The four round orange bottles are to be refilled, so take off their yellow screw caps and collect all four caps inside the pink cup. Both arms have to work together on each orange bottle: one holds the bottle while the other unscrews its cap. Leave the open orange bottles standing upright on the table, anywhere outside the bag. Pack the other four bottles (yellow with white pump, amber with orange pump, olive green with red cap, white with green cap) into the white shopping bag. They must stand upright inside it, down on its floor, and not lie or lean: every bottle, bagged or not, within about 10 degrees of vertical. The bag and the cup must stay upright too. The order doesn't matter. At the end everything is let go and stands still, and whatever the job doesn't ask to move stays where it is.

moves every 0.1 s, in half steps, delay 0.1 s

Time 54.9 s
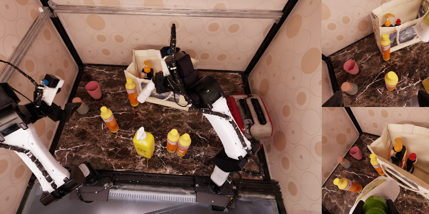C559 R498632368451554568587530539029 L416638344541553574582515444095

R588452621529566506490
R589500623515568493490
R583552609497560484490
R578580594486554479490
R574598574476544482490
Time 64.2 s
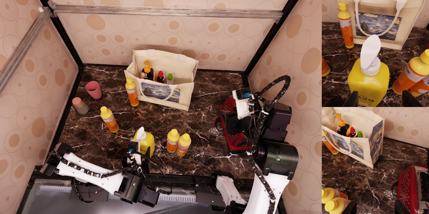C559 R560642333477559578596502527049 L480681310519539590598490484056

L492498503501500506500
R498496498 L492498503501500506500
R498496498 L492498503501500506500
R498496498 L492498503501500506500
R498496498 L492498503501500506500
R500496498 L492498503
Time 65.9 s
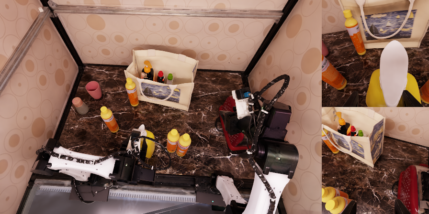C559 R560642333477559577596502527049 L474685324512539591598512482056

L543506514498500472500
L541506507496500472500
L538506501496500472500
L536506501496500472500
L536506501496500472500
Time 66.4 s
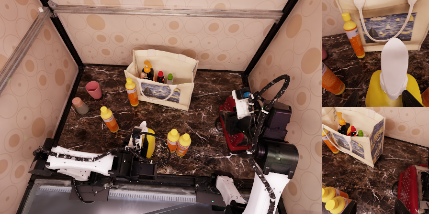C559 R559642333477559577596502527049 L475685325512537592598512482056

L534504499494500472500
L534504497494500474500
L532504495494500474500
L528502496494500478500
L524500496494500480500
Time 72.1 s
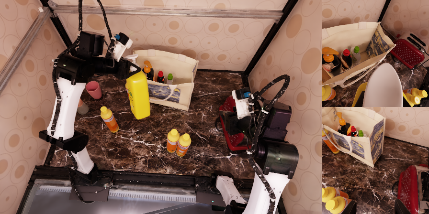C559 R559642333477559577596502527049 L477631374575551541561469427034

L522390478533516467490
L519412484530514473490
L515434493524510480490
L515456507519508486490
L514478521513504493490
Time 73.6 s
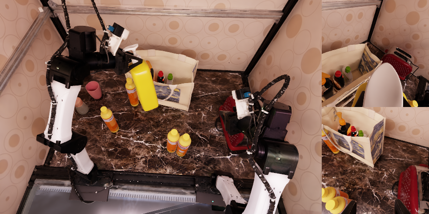C559 R559642333477559577596502527049 L480619372584536541552471420034

L498492494
L498492494
L498492494
L498494494
L499496494
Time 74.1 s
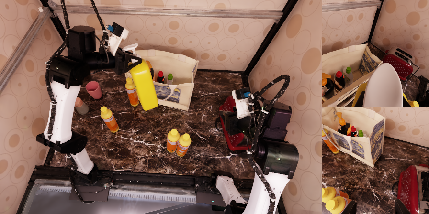C559 R559642333477559577596502527049 L479618372584536542552472419034

L500498496
L500498496
L498484494518510500490
L497468490534518501490
L482442502544514494490
L469418511547510488490
L457400540548496480490
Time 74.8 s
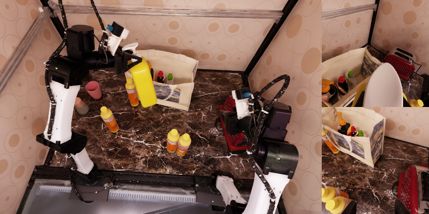C559 R559642333477559577596502527049 L477613373586529543549483414034

L453388560552484478490
L479396584556478479490
L496410601557474483490
L520442613549476488490
L534468620543478490490
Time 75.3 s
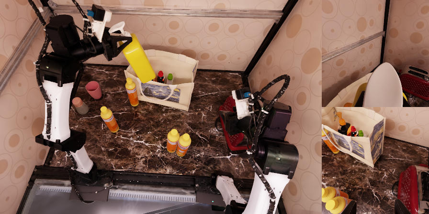C559 R559642333477559577596502527049 L474599385583507555556501417034

L551498608532486493490
L562514591526496496490
L576526570522508500490
L585534553520516502490
L591534530526526504490
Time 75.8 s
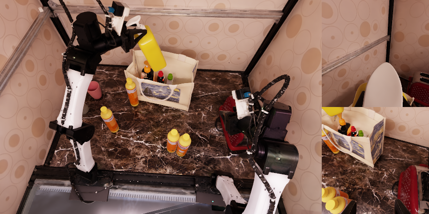C559 R559642333477559577596502527049 L489611399586508550550501413034

L593526508532532503490
L592518490540538501490
L591518484544542500490
L582532491542540502490
L573550504539536505490
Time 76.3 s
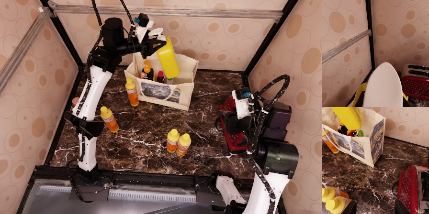C559 R559642333477559577596502527049 L506621396596508527527508404034

L555556513533526505490
L538550517531518505490
L527538514530514503490
L523534510528512504490
L525538510524512504490
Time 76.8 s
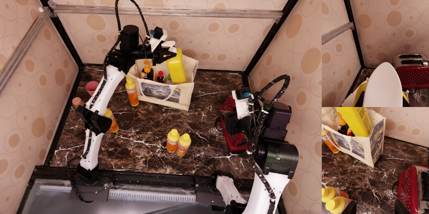C559 R559642333477559577596502527049 L516637399598514513511513401034

L529546512520510504490
L531552513516510505490
L529552512512508505490
L527552512512506505490
L525550512510504505490
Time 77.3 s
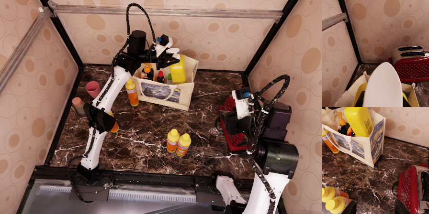C559 R559642333477559577596502527049 L521649402598518509507512401034

L525552516509502507490
L528562522507498507490
L531576530503492512490
L529582534499486514490
L531580536495482514490
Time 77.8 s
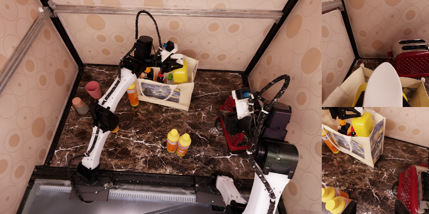C559 R559642333477559577596502527049 L525660404597523509508509401034

L533582535493478517490
L531558530497478512490
L528526522502480506490
L513504511504486504490
L502496506506492501490
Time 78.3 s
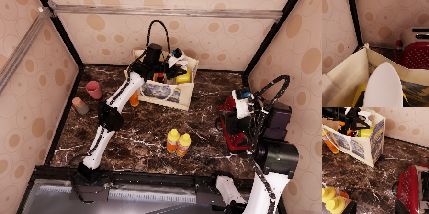C559 R559642333477559577596502527049 L532674408593532518518503402034

L501536510499496506490
L501580514491498511490
L499568512493498509490
L501554510495500506490
L499534510
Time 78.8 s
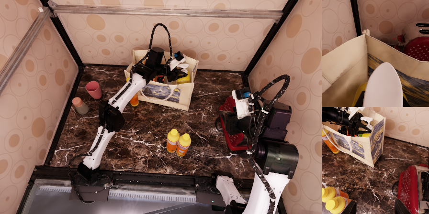C559 R559642333477559577596502527049 L532682409591537517519499402034

L499514508
L497500506
L496498504
L496498504
L496498504
L498500504
hold
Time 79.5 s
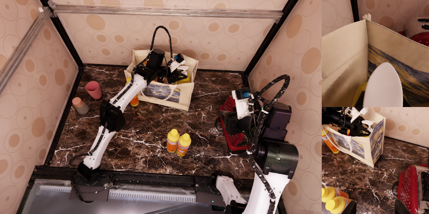C559 R559642333477559577596502527049 L532684409591538516518498402034

hold
hold
hold
hold
R484514501494490499537 L500498500502500500521
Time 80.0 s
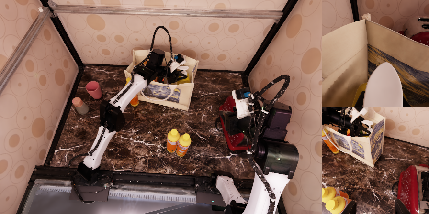C559 R559642333477559577596502527049 L532684409591538516518499402034

R470528503486482497537 L500498500502500500521
R439550509475462490519 L500498500500500500519
R417570517465448485500 L492554495481496516500
R394588525461436471500 L490614495464494527500
R384598528462432459500 L492638499459494532500
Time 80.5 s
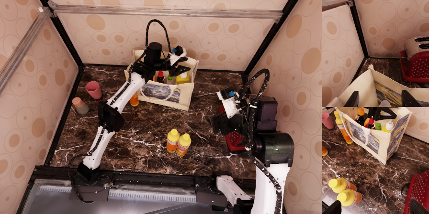C559 R545650334460570560585503553085 L534666410596521520517515403054

R373600523475430446500 L490634499460494529500
R375600519487430437500 L490610495466496527500
R379594514504430431500 L477590492470500523500
R387584514520432428500 L465554489477502516500
R401572518532432427500 L445530491483502511500
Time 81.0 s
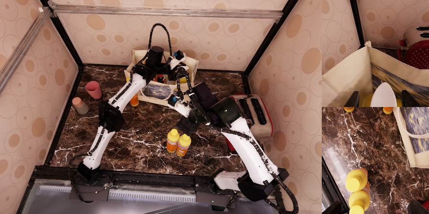C559 R515672335468591527544488589085 L533679410593532518517506402054

R411566522540434426500 L425498490489502509500
R428556526546436428500 L421434489504502500500
R440552525548436426500 L421408495512498497500
R450546526550436426500 L430394480512498497500
R454542526550436422500 L439388463510500499500
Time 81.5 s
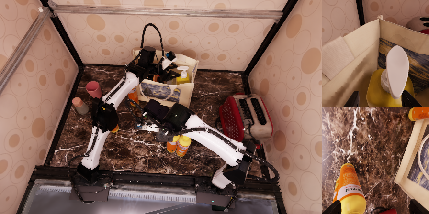C559 R496687335497591541483459590085 L519676413591534522521507403054

R460540523547438420500 L448406426503504510500
R464540521547438416500 L451428398496508520500
R468538521545440414500 L454462357489514535500
R469536519545440410500 L457490327486518545500
R471540516542444406500 L461524305485528555500
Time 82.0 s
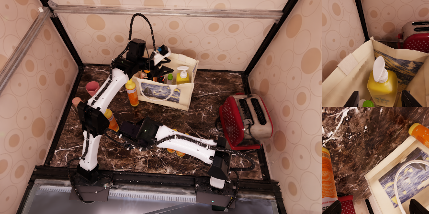C559 R486696336515575565433460562085 L512662395588544519515513402054

R473544512542446404500 L459542297487534559500
R477546508537452411500 L451560299489540563500
R480542506533458417500 L441574302487542565500
R488530505526468432500 L438574307489548563500
R494524504521476444500 L436570307489552559500
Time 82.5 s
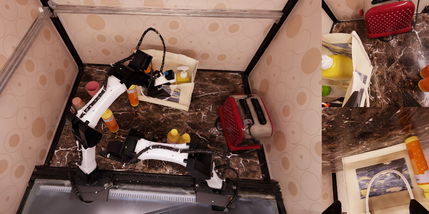C559 R480705336523555580409484537085 L509670365573568501488513402054

R502512504517484460500 L435558323488552551500
R508506501512490471500 L436546339488548545500
R510504501508492475500 L441530374489538535500
R510506499508494477500 L447520400488528527500
R510506497506494479500 L454506430490518519500
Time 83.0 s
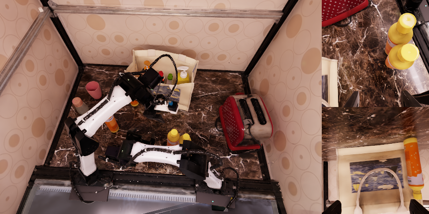C559 R479706337523550583406490532085 L505680341553583482459506409054

R510508497506494479500 L460498449489510515500
R510508497504496482500 L464492459491506511500
R510506499503496486500 L467490461491504509500
R508502499501498490500 L469490460491504509500
R506498499 L469490460489502509500
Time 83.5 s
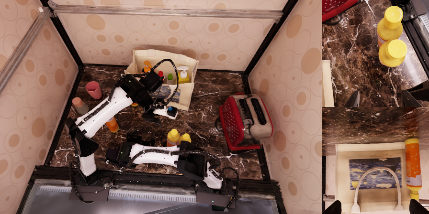C559 R481708337525546585405497530085 L503681339550584480456505410054

R502496500 L473490464491502509500
L478496472491502507500
L486502481491500507500
L493504489492500505500
L498504494
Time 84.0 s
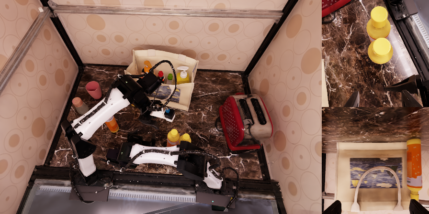C559 R481707337526545586404498529085 L500679335547585477455501411054

hold
L504502500
L504502502
L504502502
L504502502
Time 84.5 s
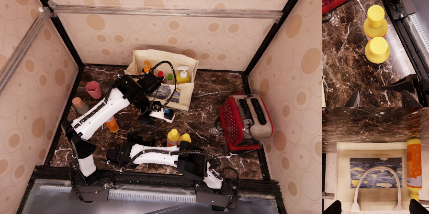C559 R481707337526545586404498529086 L500679334547585476455500411054

L502502504
L502502504
L502502504
L502502504
L502502504
L502502504
L522508500502498498500
L542514498504494498500
L559524487
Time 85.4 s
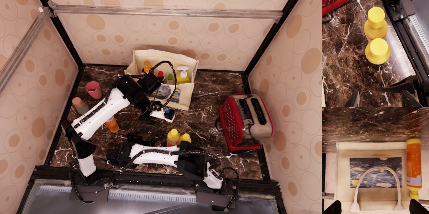C559 R481707337525545586404498529086 L502679334549584476455501411054

L566536476500496500500
L562544477
L558544479500496504500
L543534488502496504500
L534526493504498504500
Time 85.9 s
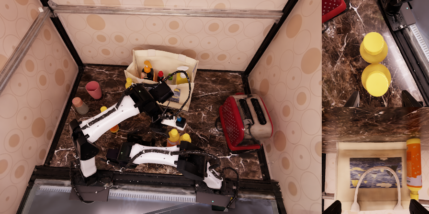C559 R481707337525545586404498529086 L514685327548583473453499412054

L516518503504496504500
L509512507506496503500
L503510508506496503500
L503510508504496504500
L502510506504498504500
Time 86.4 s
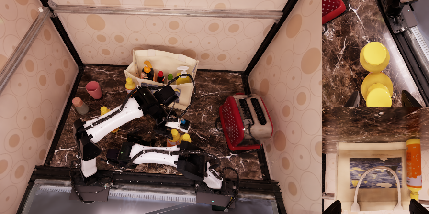C559 R481707337525545585404498529086 L515686326548584474454499411054

L502510506504498504500
L502508506
L500506504
hold
hold
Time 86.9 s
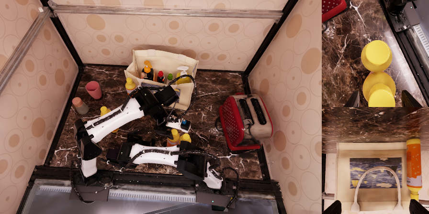C559 R481707337525545585404498529086 L515687327547585476455500411054

hold
hold
hold
L500500498500500500460
L500500498500500500460
L500500498500500500465
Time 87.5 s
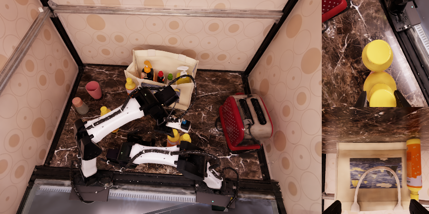C559 R481707337525545585404498529086 L515687327547585476455500411030

L500500500500500500471
L500500500500500500471
L500500500500500500471
L504488498501500494490
L508478497501502490490
L500462496499504490490
L494444495497506490490
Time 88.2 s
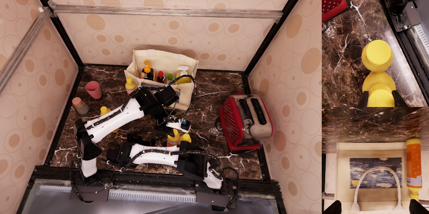C559 R481707337525545585404498529086 L516687327547585476455500411030

L488430503499506488490
L489416511501504486490
L485404537506502477490
L481400560510498473490
L459416582510490473490
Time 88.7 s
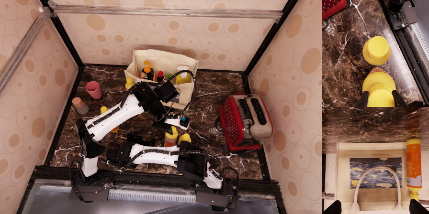C559 R481707337525545585404498529086 L511680334547585479457501410030

L439432587508486475490
L418446575506484479490
L406446556506482477490
L412448525506486475490
L426442506512490471490
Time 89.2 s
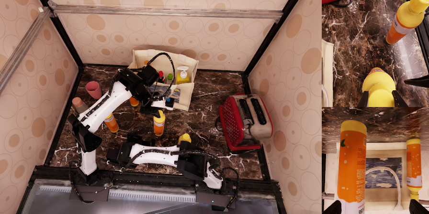C559 R481707337525545585404498529086 L492684351547587486475498403030

L459448493512496471490
L487462487512502471490
L509466489510506471490
L518464495510506471490
R493506515500498504500 L518458495510506473490
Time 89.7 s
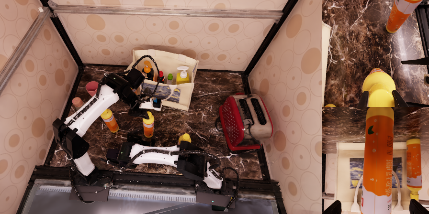C559 R481707337525545585404498529086 L487687349550586488478499403030

R487514531501496506500 L513466493508506477490
R498524552 L510474495505506484490
R516532567502500500500 L506484498503504488490
R526530568 L504492498499504492490
R521522560502500502500 L500502498498504496490
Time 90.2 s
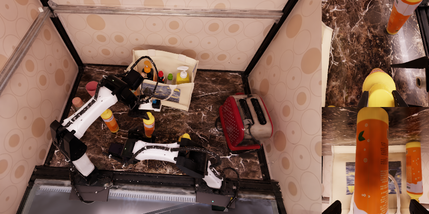C559 R482713345525546585404498529086 L486687349551585489477501403030

R516512543502500502500
R513506533
R508500521
R509498511
R507494507
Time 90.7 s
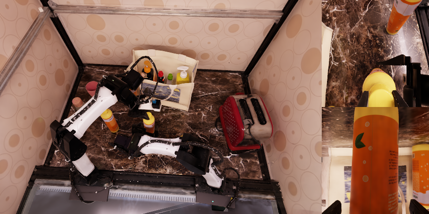C559 R484716351525545585404498529086 L486687349551585488477501403030

R508494505 L502500496
R508494505
R510496505
R508496503
R504498504
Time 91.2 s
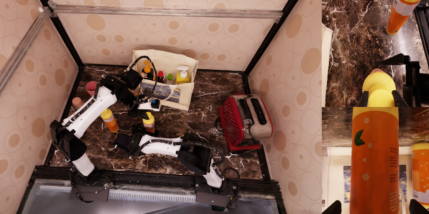C559 R485715351525545586404497529086 L486687349552585488476501403030

hold
hold
hold
hold
hold
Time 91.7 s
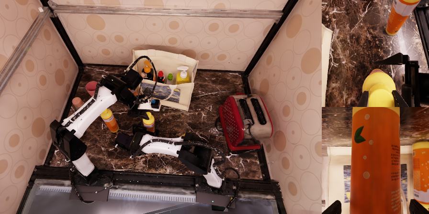C559 R485715351525545586404497529086 L486687349552584487476500403030

R502502500500500498460
R502502500500500498460
R502502500500500498460
R502502500500500498460
R502502498500500498460
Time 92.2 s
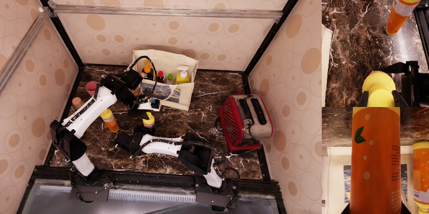C559 R485715351525545586404497529048 L486687349552584487476500403030

R500502498500500498460
R502502500500500498460
R502500500500500498460
L501498516502472500490
L505496534502444500490
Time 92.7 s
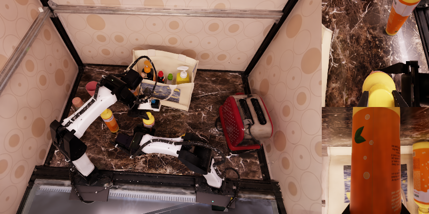C559 R485715351525545586404497529048 L486687349553584489480500402030

L501496534502418500490
L497496534502400502490
L491496533502390502490
L485496531500384502490
L480496530500382502490
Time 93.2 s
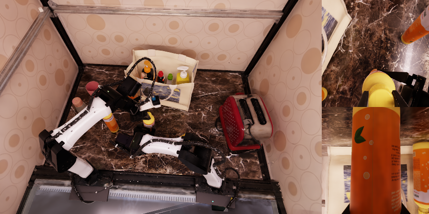C559 R485715351525545586404497529048 L486687349552584514526500404030

L476498526500380502490
L472498522502380502490
L467500519502380500490
L463500513502380500490
L461500509502382502490
